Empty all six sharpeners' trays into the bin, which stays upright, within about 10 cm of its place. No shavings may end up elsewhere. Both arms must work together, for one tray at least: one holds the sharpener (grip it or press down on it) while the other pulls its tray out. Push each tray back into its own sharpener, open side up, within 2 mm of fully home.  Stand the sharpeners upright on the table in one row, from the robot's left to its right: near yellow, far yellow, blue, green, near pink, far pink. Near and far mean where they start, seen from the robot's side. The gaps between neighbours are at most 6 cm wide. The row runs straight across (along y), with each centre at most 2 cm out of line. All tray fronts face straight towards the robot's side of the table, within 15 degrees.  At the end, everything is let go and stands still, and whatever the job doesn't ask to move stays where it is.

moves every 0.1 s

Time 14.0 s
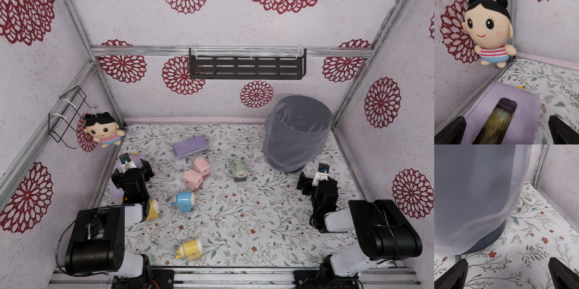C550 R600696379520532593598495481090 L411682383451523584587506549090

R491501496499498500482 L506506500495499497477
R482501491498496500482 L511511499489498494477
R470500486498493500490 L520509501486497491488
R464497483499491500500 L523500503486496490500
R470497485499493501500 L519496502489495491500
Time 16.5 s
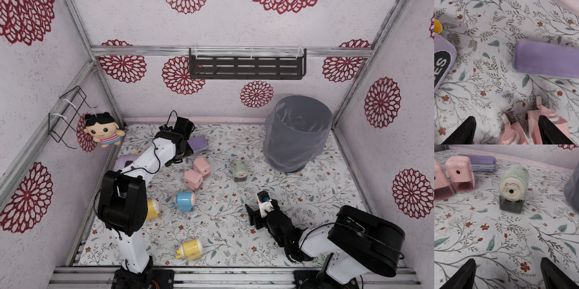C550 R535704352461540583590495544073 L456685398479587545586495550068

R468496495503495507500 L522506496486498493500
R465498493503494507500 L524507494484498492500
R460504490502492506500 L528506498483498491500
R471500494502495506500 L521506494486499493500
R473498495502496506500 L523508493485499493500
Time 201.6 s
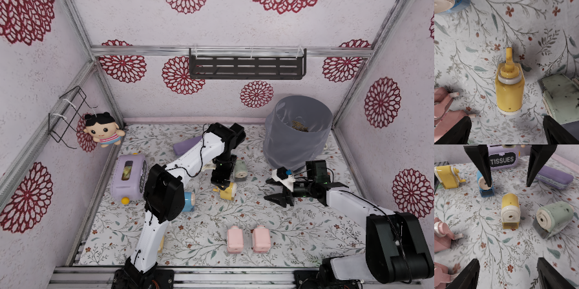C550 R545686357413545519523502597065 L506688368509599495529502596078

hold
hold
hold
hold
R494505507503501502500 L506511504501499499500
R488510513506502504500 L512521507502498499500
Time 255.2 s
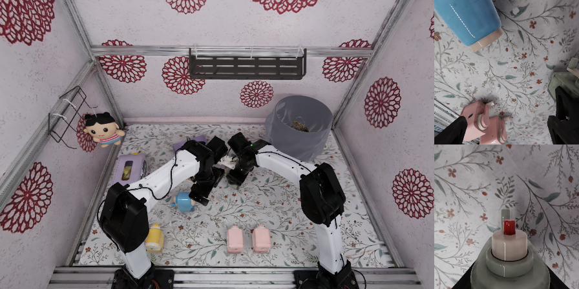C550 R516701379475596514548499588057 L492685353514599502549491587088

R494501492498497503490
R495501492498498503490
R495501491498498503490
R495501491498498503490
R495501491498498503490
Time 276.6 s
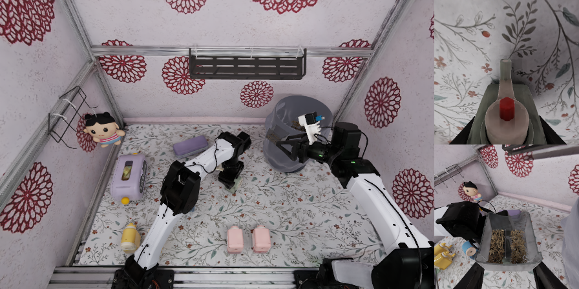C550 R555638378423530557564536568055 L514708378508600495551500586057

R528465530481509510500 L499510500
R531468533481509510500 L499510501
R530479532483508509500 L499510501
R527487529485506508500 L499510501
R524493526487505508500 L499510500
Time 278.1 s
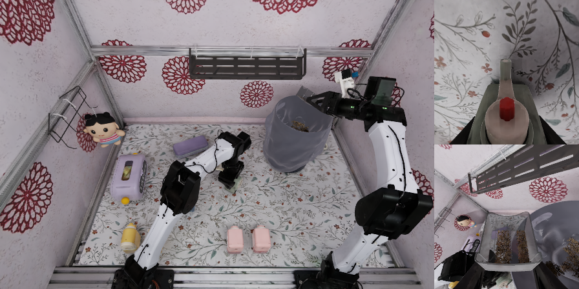C550 R580621406430532564567560543055 L514708378508600495551500586057

R506502509497501502500 L499510500
R506502509497501502500 L499510501
R507502510497502502500 L499510501
R505504508483508516500 L499510501
R503504505469514530500 L499510501
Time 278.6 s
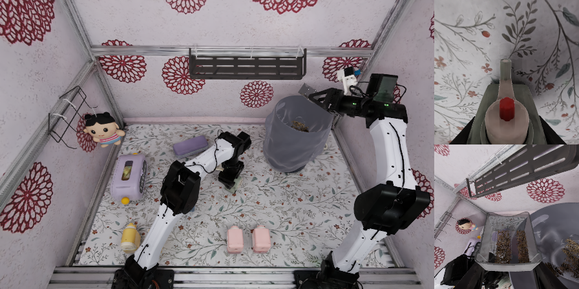C550 R582620408430532564564567537055 L514708378508600495551500586057

R502504504457519541500 L499510501
R501504504451522547500 L499510501
R501504504449523550500 L499510500
R501504504447524551500 L499510500
R501504504447524552500 L499510500
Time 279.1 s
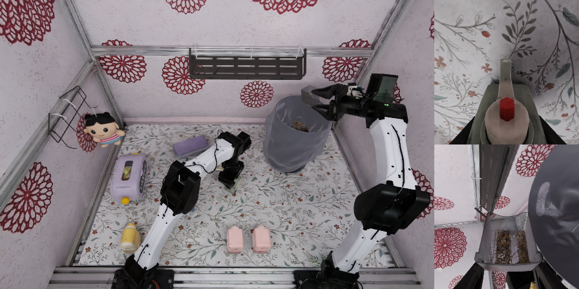C550 R582620407431530565519595476055 L514708378508600495551500586057

R501504504447524552500 L499510501
R501504504461518538500 L499510500
R501504504475511524500 L499510500
R501504504487506512500 L499510500
R501504504493503507500 L499510501
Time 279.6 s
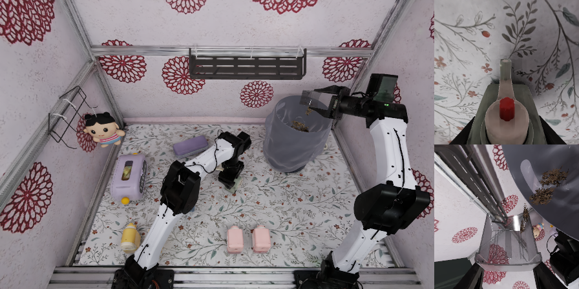C550 R581620407431530566480579443055 L514708378508600495551500586057

R502504504496502504500 L499510500
R501504504497501502500 L499510500
R502504504 L499510501
R501503504 L499510501
R501501502 L499510500
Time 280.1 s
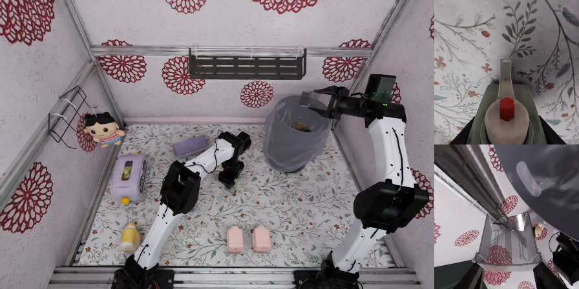C550 R582622408431530566476576440055 L514708378508600495551500586057

R500498500 L499510500
R500497499 L499510500
R500497499 L499510500
L499510501
L499510501
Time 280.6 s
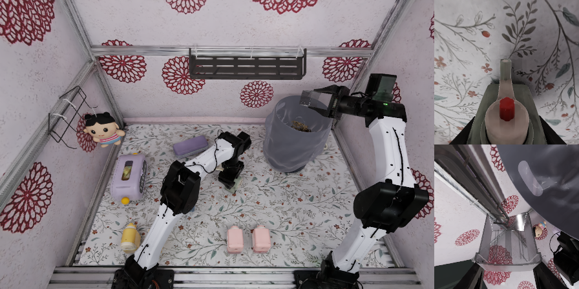C550 R582621408431530566477577440055 L514708378508600495551500586057

L499510500
L499510501
R500501500515494486500 L499510501
R500500500530487471500 L499510500
R500501500542482460500 L499510500
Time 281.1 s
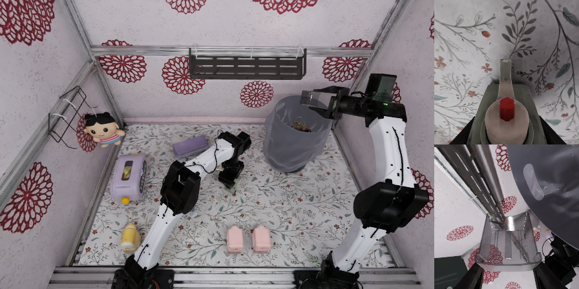C550 R582621408431530565492587451055 L514708378508600495551500586057

R500501500548479454500 L499510501
R500501500551477451500 L499510501
R500499500553477449500 L499510500
R500499500554476448500 L499510500
R500499500554476448500 L499510500
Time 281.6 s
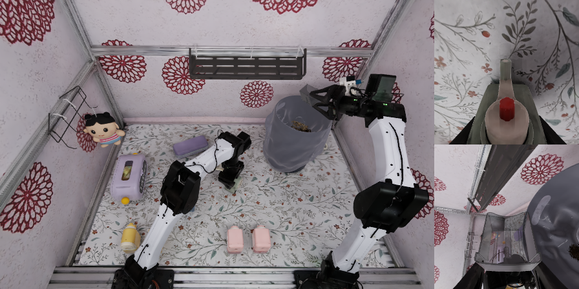C550 R582622409430532564550586512055 L514708378508600495551500586057

R490499489543481460500 L499510501
R479498478532486472500 L499510501
R471500469522491482500 L499510500
R466493465519493487500 L499510500
R466491466517494489500 L499510500
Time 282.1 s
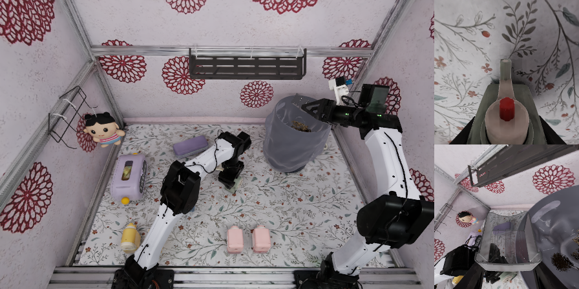C550 R574624399428533561566560544055 L514708378508600495551500586057

R470498469515495490500 L499510501
R472507472513496491500 L499510500
R473514473512497491500 L499510500
R481509482510498493500 L499510501
R484510484510499493500 L499510501
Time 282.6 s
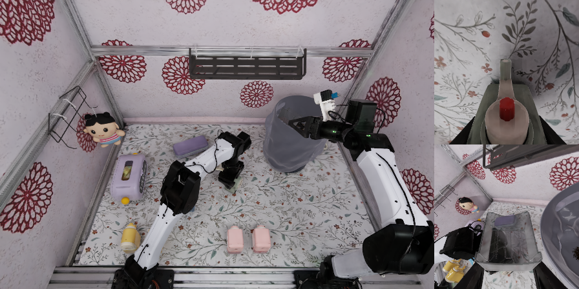C550 R563629387427533560567549555055 L514708378508600495551500586057

R485514484511499493500 L499510500
R480524478510498492500 L499510500
R484515484509499494500 L499510501
R488515487511499494500 L499510501
R490521489512499493500 L499510500
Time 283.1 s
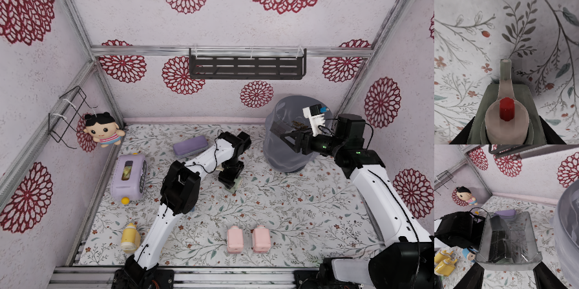C550 R557638380427535559568540561055 L514708378508600495551500586057

R487532484511499492500 L499510500
R489521489509499494500 L499510501
R492519492511500494500 L499510501
R494522494512500494500 L499510500
R492533490511500493500 L499510500
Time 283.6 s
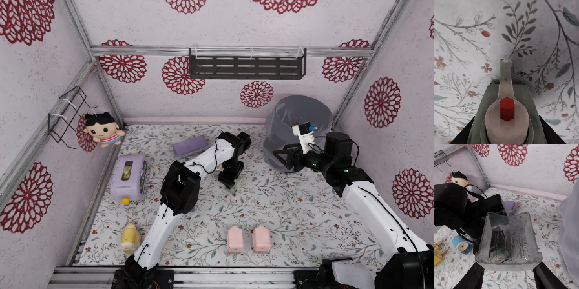C550 R552652374428537559569530566055 L514708378508600495551500586057

R494523493509500495500 L499510501
R495521495511500495500 L499510500
R495522495512500494500 L499510500
R493532491512500493500 L499510501
R494521494510500495500 L499510500
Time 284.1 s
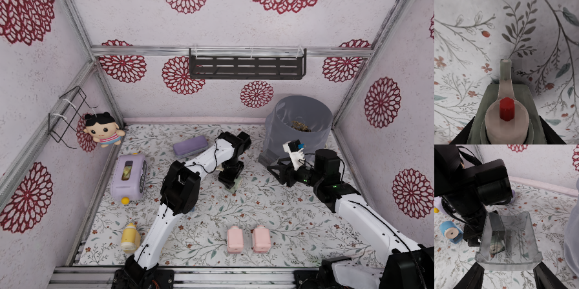C550 R550666370429540559569522569055 L514708378508600495551500586057

R495520496511501495500 L499510500
R494520496513500495500 L499510500
R492531492512500494500 L499510501
R492536492512500494500 L499510501
R492535495513500494500 L499510500
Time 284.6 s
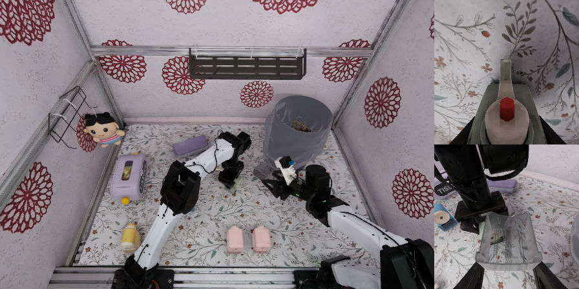C550 R547681365431541560568511572055 L514708378508600495551500586057

R493533496513501495500 L499510500
R492530498512501496500 L499510501
R491529500512501498500 L499510501
R491529501512501499500 L499510501
R494515502511502500500 L499510500
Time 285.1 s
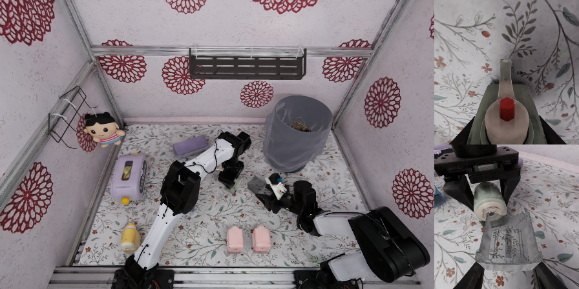C550 R543700362433544559567504574055 L514708378508600495551500586057

R494510504510502501500 L499510500
R494505507509502503500 L499510501
R494515504506502502500 L499510501
R496516501503502502500 L499510500
R495509500504501502500 L499510501
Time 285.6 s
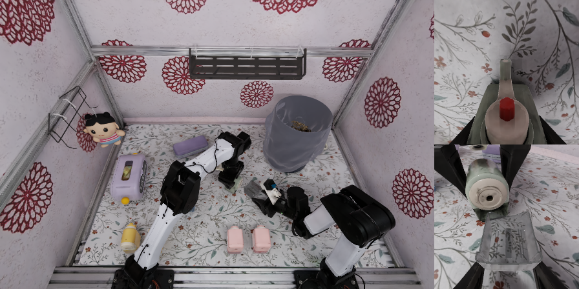C550 R541709363433543560567501574055 L514708378508600495551500586057

R495504501503501502500 L499510501
R494503499502501502500 L499510500
R495502499 L499510501
R495502500501502502500 L499510501
R496503501500502501500 L499510501
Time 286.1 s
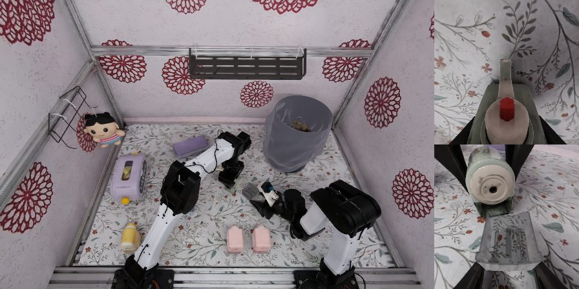C550 R539713363433544560566500575055 L514708378508600495551500586057

R496503501 L499510501
R496503501 L499510500
R497502500 L499510500
R499501499 L499510500
R500501498 L499510501
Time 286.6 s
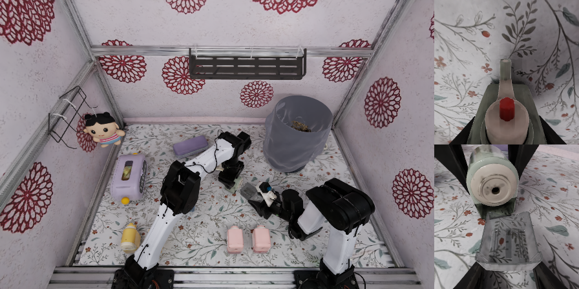C550 R538713363432543560566499575055 L514708378508600495551500586057

R501501498 L499510501
R501501498 L499510501
R501501498 L499510501
R501501498 L499510500
R501501497 L499510501
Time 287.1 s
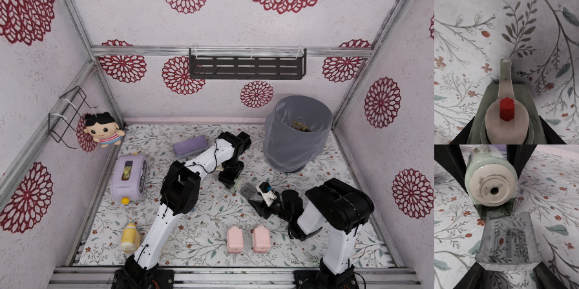C550 R538713363433542561567500574055 L514708378508600495551500586057

R501501498 L499510500
R501501498 L499510501
L499510501
L499510501
L499510501
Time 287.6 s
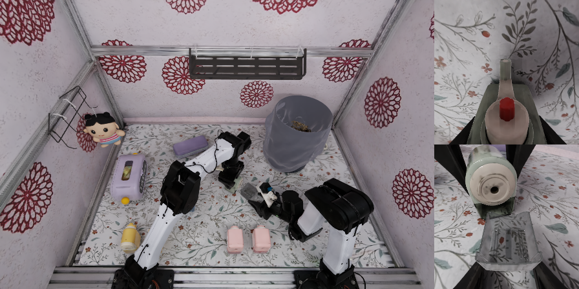C550 R538713363433542561568501574055 L514708378508600495551500586057

L499510500
R495500502 L499510500
R491500504500500501500 L499510501
R488499506501500502500 L499510501
R488499508502501502500 L499510500
R491499506 L499510500
R492499506502501502500 L499510500
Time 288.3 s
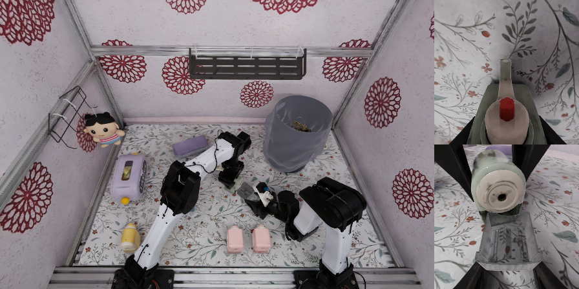C550 R534713364432540561567501574055 L514708378508600495551500586057

R493499506 L499510501
R493499506 L499510501
R494499506501500501500 L499510501
R494500505 L499510500
R495499505502500502500 L499510500
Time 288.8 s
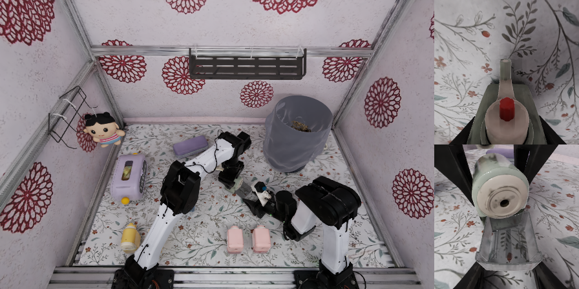C550 R532713365431538562567501574055 L514708378508600495551500586057

R496499504 L499510500
R498500503 L499510501
R498500503 L499510500
R498500503 L499510501
R498500502 L499510501
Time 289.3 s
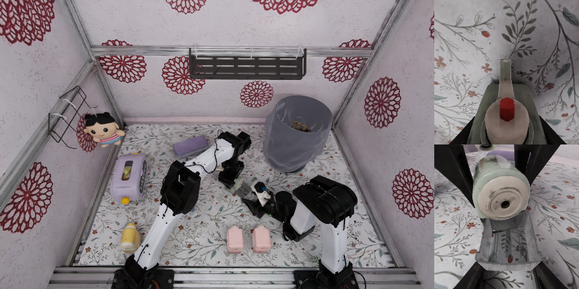C550 R531713365431537562567501574055 L514708378508600495551500586057

R499500502 L499510500
R499500502 L499510500
L499510500
L499510501
L499510501
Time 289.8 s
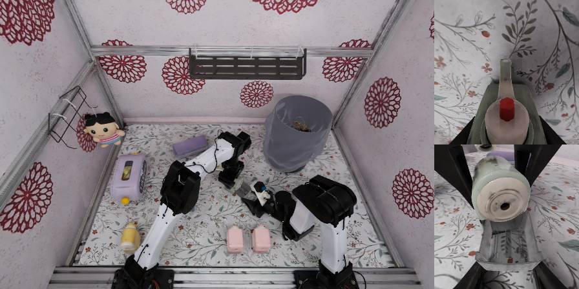C550 R531713365431536562567501574055 L514708378508600495551500586057

L499510501
L499510500
L499510500
L499510500
L499510500
L499510500
R500500497 L499510501
R500500494 L499510501
R498500490 L499510500
R496500486 L499510500
R496501487 L499510501
R497501489 L499510500
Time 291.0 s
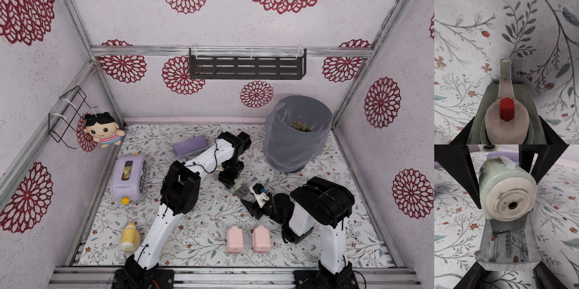C550 R530713364432536564568500573055 L514708378508600495551500586057

R499501493 L499510500
R499501493 L499510500
R498502493 L499510501
R496502492498497500500 L499510501
R495503494498493500500 L499510500
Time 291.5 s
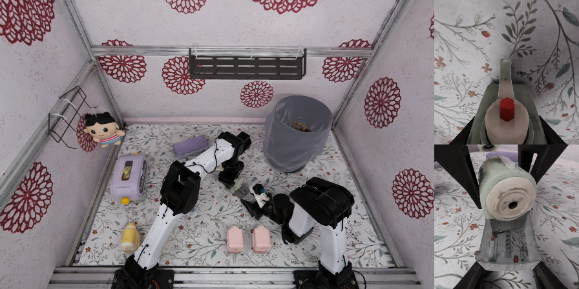C550 R530713364433536565569500572055 L514708378508600495551500586057

R494503496498489500500 L499510501
R494503499498487500500 L499510500
R493502499499487500500 L499510500
R494502500499488500500 L499510501
R495501500500489500500 L499510501
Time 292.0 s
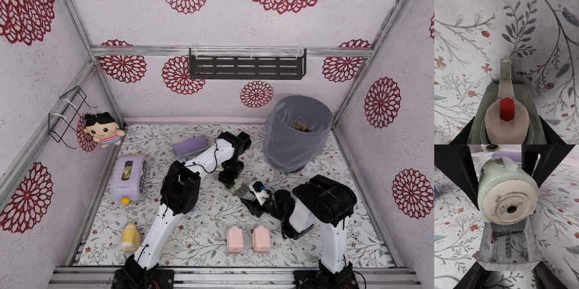C550 R529713365428536559563501577055 L514708378508600495551500586057

R496501498500491500500 L499510500
R497501497500493499500 L499510500
R497501496500495499500 L499510500
R497501496500495500500 L499510500
R497501496499496500500 L499510501
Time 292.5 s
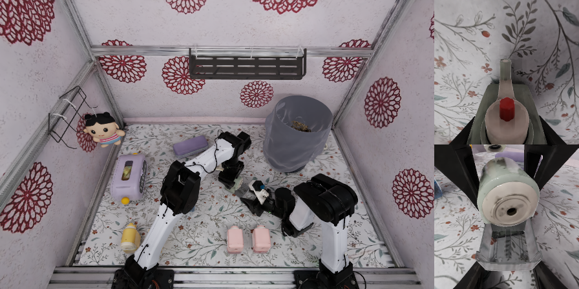C550 R529713366426536556561501579055 L514708378508600495551500586057

R497501496499496500500 L499510500
R497501496499496500500 L499510500
R498501496500497500500 L499510500
R499501497 L499510501
R499501497 L499510501
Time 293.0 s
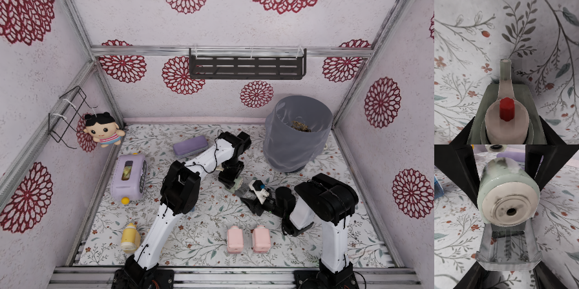C550 R529713366425536555559501580055 L514708378508600495551500586057

R499501497 L499510501
R499501497 L499510501
R499501497 L499510500
R499501497 L499510500
R499501497 L499510501
R499501497 L499510501
R499501497 L499510500
R496502499498493499500 L499510500
R493503501497488498500 L499510500
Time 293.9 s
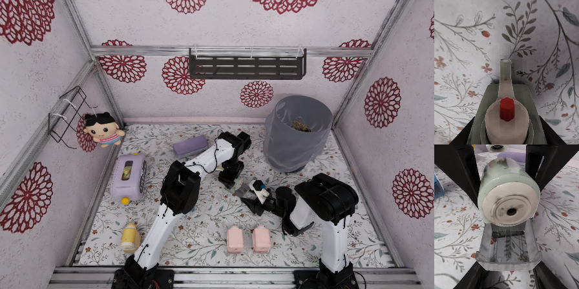C550 R529713367424536554558501582055 L514708378508600495551500586057

R488502507497487498500 L499510500
R484501512498488498500 L499510501
R482501513498492499500 L499510501
R483501513499494499500 L499510501
R485500510 L499510501
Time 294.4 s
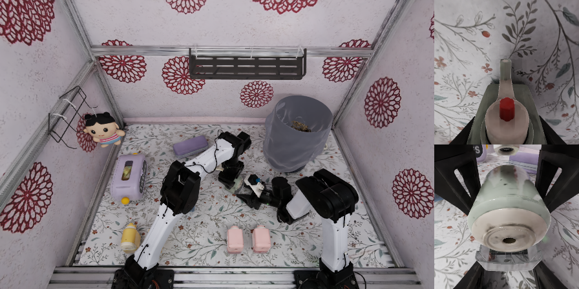C550 R524713371417537543547501588055 L514708378508600495551501586057

R487500509 L499510501
R491500506 L499510501
R494501505 L500510501
R496500504 L500510501
R496500504 L500510501
R498500503 L499510501
R501500501 L499510501
L500509501
L500509501
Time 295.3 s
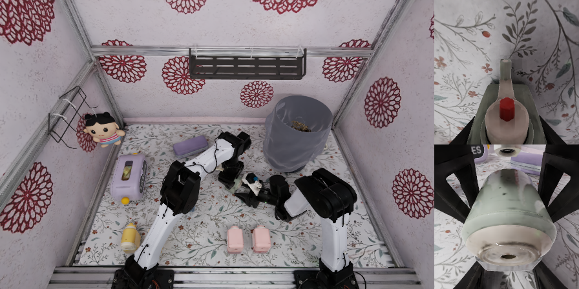C550 R522713372417537542546502589055 L514708378508600495551501586057

R501500501500501500521 L499509501
R501500501500501500521 L499509501
R502500503501502500513 L500509501
R505500507501504499500 L500509501
R505500507501505499500 L500509501
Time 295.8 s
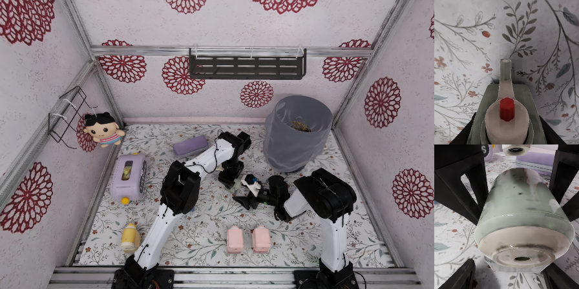C550 R521714370416537539543503590075 L514708378508600495551501586057

R505500507501505499500 L500509501
R507498505501504499500 L500509501
R508495503 L500509501
R506493500 L500509501
R507491501 L500510501
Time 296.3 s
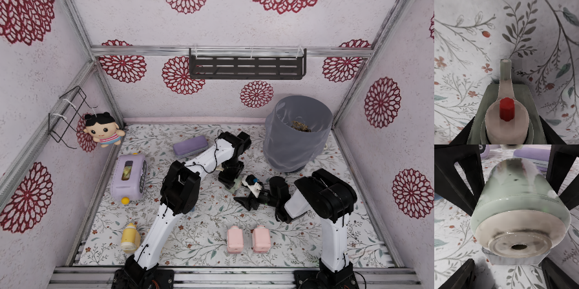C550 R523715370417539541545503589075 L514708378508600495551501586057

R508489501 L500510501
R508488501 L500509501
R505489500 L500509501
R501490500503499501500 L500509501
R500491500503499502500 L499510501
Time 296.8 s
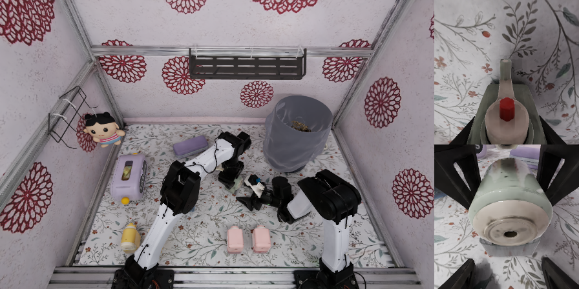C550 R525714370418540542547503588075 L514708378508600495551501586057

R499491501503499502500 L500509501
R499490501503499502500 L500509501
R499489502503499502500 L500509501
R499490502503499502500 L500509501
R499491502503499502500 L500509501
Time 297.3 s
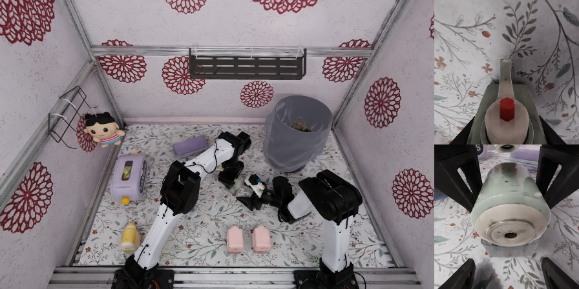C550 R525713370418538542547503588075 L514708378508600495551501586057

R499494501 L500509501
R499497500 L500509501
L500509501
L500509501
L499509501
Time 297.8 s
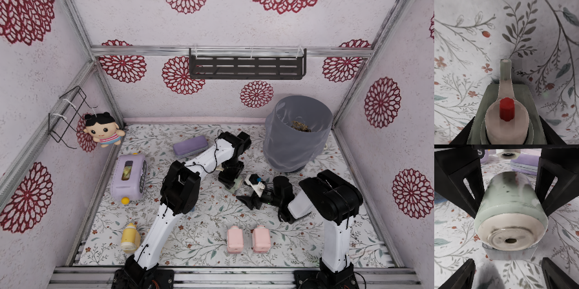C550 R525712370417537542546502589075 L514708378508600495551501586057

L500509501
L500509501
R507500493498499499500 L499498498497500501490
R515500487497498498500 L498488496496500500490
R514489482494494496500 L500478498496501498490
R508481480492489494500 L502469499496503494490
R498472481492486493500 L499467494497507493490
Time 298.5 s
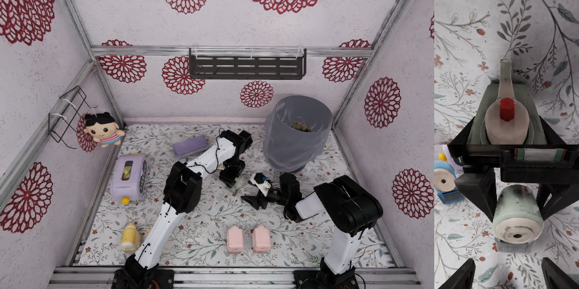C550 R529703367416538538542500591075 L515707379508599493553502585057

R494472483492485493500 L493466489497510492490
R494482484490487493500 L488468487498510493490
R496487485490489493500 L481464479499514492490
R496487487491490493500 L474464471500518493490
R497490490493492495500 L479464475501516493490
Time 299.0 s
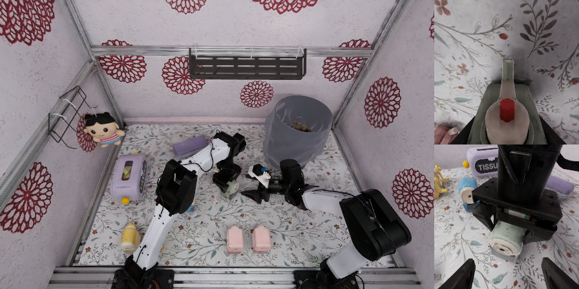C550 R526689365413542526528499596075 L509707371508598484565507575057

R497491494495494497500 L481465477502516492490
R498495495495495498500 L481467477503518491490
R498494497496496498500 L478469474502518492490
R498494499498498499500 L479466471503519492490
R499496499 L482466471504519491490
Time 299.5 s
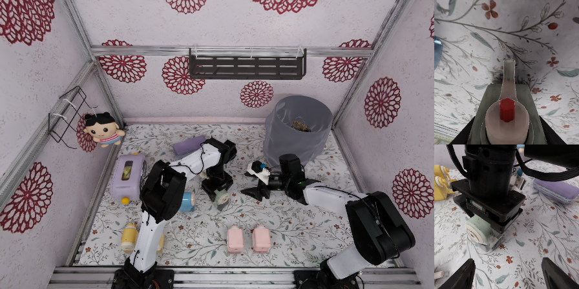C550 R525686364413544522524500597075 L500706359506598479580508559057

R499499498 L484469471503518492490
R499500499497499499500 L486471468503519493490
R499500499497499499500 L489473465503520493490
L491474466503518494490
L496473463503519494490
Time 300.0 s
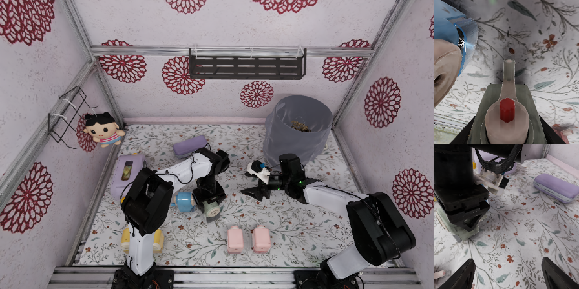C550 R525686364413545521524501597075 L493704345503597476591506540057

L499474461504519494490
L499476462503518495490
L499477460504518495490
L500479463504517495490
L500480468504514496490
